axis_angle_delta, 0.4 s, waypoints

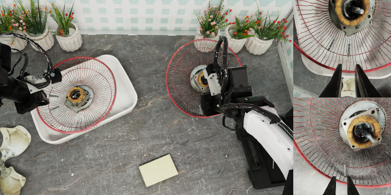R 430 -215 92, 48 22 -85, 25 -96 -11, 18. L 418 287 136, 19 -32 -93, -91 -41 -5, 18. Camera 72 1 867, 43 -3 -90, -2 -100 2

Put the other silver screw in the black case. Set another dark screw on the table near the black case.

right position: -0.1 0.0 0.0; rotation: -0.14 0.99 -0.01 0.1; gripper: 1.8
left position: 0.0 -0.4 -2.4; rotation: -0.83 0.52 -0.21 2.7; gripper: 1.8
